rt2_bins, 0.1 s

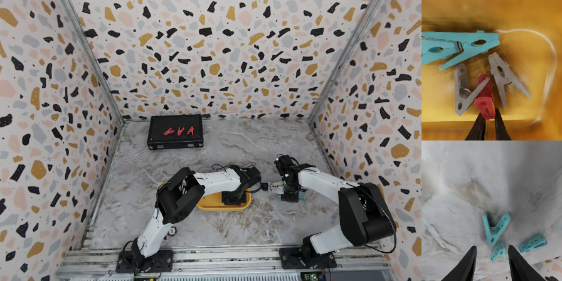R 243 -292 35, 11 -25 -96, 96 -21 17, 41. L 223 -36 18, 9 1 -100, -4 -100 -1, 13. Camera -134 80 879, 64 -3 -77, -2 -100 2

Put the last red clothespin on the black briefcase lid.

0 127 128 127 128 128 128 141 126 126 134 128 128 128 235
